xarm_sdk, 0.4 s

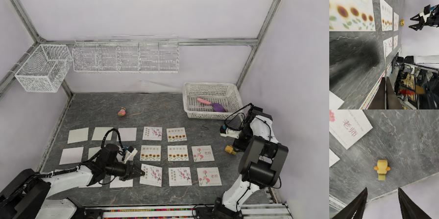R 299 -447 82, 3 2 -100, 87 -50 2, 61. L 165 39 75, -2 -88 -47, -6 -47 88, 2. Camera -109 -56 883, 63 -2 -78, -2 -100 1
right.set_servo_cartesian([298.7, -446.5, 82.0, 179.1, -1.7, 59.9])
right.set_gripper_position(563)
left.set_servo_cartesian([165.0, 38.6, 74.9, 118.1, -2.5, -3.0])
left.set_gripper_position(18)

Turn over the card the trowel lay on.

right.set_servo_cartesian([292.0, -449.4, 75.6, 180.7, -0.1, 58.0])
right.set_gripper_position(559)
left.set_servo_cartesian([168.1, 39.9, 50.7, 117.6, 0.8, -0.5])
left.set_gripper_position(0)
